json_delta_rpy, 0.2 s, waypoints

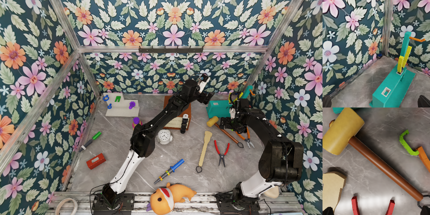R 363 -330 114, 31 0 -95, -16 -99 -6, 92. L 518 -188 280, 62 -76 -21, -78 -63 0, 93. Camera -119 66 889, 64 1 -77, 0 -100 -1

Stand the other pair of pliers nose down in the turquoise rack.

{"right": {"position": {"x": -38.0, "y": 12.8, "z": -24.2}, "rotation": {"roll": 1.4, "pitch": 16.0, "yaw": -2.3}, "grip": 1.00}, "left": {"position": {"x": 0.0, "y": 0.1, "z": -0.3}, "rotation": {"roll": 0.1, "pitch": 0.1, "yaw": 0.0}}}
